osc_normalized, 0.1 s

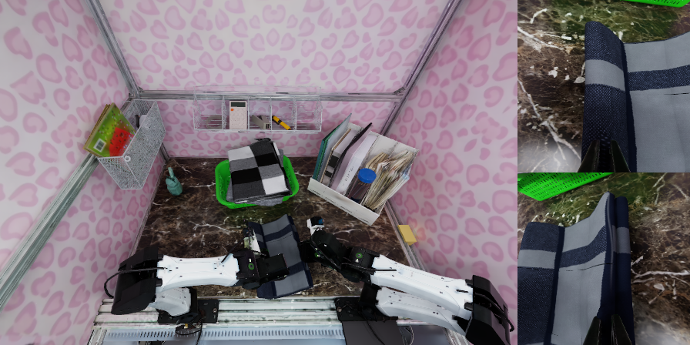R 186 -95 107, 55 42 -72, 16 -90 -41, 9. L 159 70 103, 63 -4 -78, 14 -98 17, 9. Camera -122 60 882, 65 0 -76, -1 -100 -1

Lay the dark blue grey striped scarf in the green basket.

[-0.001, -0.003, 0.000, 0.000, 0.000, 0.000, 1.00, 0.003, -0.001, 0.003, -0.003, 0.003, -0.006, 1.00]
